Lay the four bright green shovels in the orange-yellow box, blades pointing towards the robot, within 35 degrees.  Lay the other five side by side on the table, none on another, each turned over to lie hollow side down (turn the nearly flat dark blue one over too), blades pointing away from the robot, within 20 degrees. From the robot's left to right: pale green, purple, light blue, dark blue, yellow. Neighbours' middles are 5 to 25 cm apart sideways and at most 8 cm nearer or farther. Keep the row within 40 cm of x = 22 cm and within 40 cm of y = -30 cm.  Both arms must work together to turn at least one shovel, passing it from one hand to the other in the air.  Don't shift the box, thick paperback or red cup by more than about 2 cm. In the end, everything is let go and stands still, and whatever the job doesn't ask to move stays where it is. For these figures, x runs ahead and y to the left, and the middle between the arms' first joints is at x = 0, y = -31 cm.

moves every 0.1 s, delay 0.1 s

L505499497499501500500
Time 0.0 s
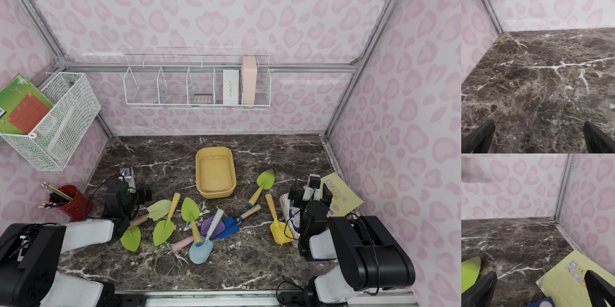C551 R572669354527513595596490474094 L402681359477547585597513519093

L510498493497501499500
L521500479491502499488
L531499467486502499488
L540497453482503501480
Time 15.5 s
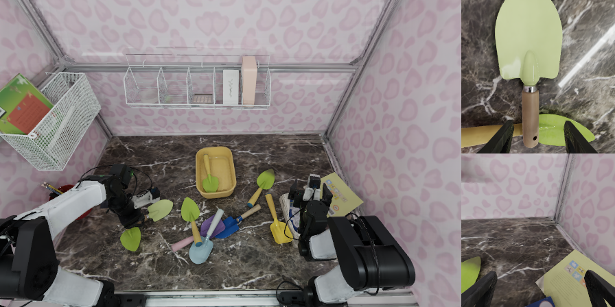C551 R572669354527513595596490474094 L413691327508600503561498421052

L498525511503500501500
L499523505500500501500
L499517504
L499511503
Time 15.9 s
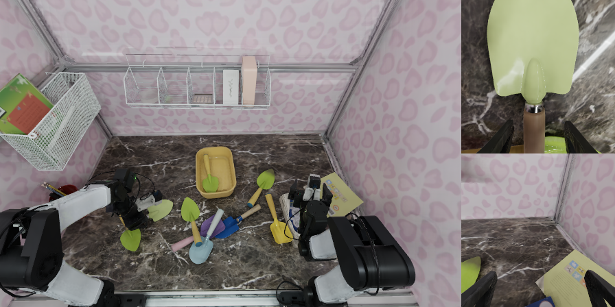C551 R572669354527513595596490474094 L413698328508600504561499421052

L499507504
L498506503
L499505503
L499506502
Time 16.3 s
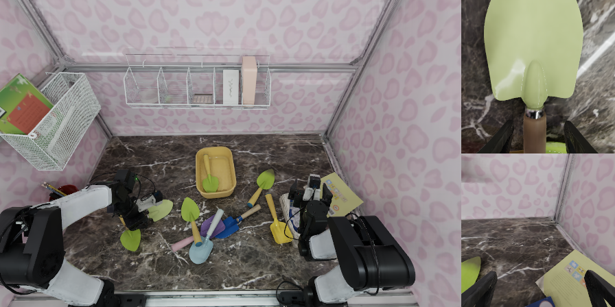C551 R572669354527513595596490474094 L413699329508600505561499421052

L499505501
L499504501
L499504501
L499503501
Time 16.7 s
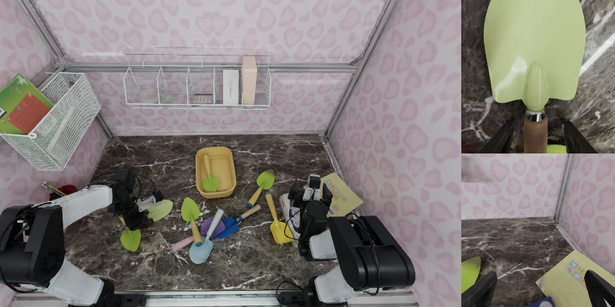C551 R572669354527513595596490474094 L413700329508600505561499421052

L499502500
hold
hold
hold
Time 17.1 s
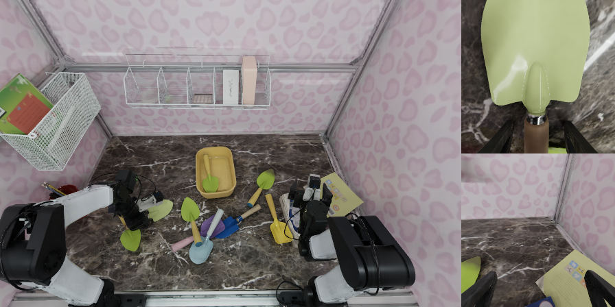C551 R572669354527513595596490474094 L413700329507600504561499421052

hold
hold
L500500500500500500460
L500500500500500500460
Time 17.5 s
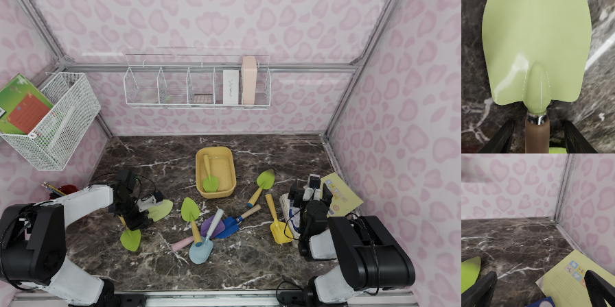C551 R572669354527513595596490474094 L413700329507600504561499421043

L500500500500500500467
L500500500500500500479
L500500500500500500479
L500500500500500500479
